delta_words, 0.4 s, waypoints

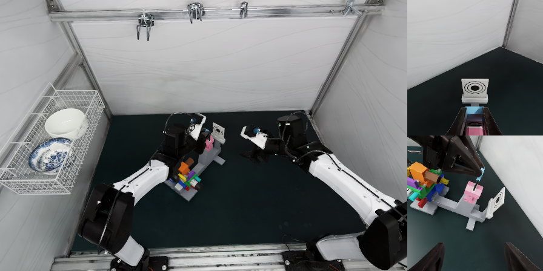R 153 628 480, -71 52 47, 38 -28 88, 71. L 5 638 552, 60 27 75, 78 0 -62, 21. Camera 875, 0 77 64, 100 1 0

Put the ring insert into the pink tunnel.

R right 0 tipaway 0 open 1 L left 1 down 18 near 1 tipnear 1 close 12
